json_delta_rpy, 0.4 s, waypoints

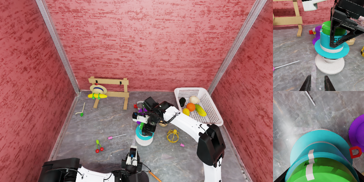R 322 8 124, 7 32 -95, 96 -28 -3, 77. L 186 75 130, 97 -13 -21, -14 -99 -1, 17. Camera -97 72 888, 69 0 -72, 1 -100 2

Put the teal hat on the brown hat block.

{"right": {"position": {"x": 0.7, "y": -1.1, "z": -17.7}, "rotation": {"roll": 0.0, "pitch": -0.5, "yaw": 0.0}, "grip": 0.70}, "left": {"position": {"x": 0.0, "y": 0.1, "z": 0.1}, "rotation": {"roll": 0.0, "pitch": 0.0, "yaw": 0.1}, "grip": 0.18}}
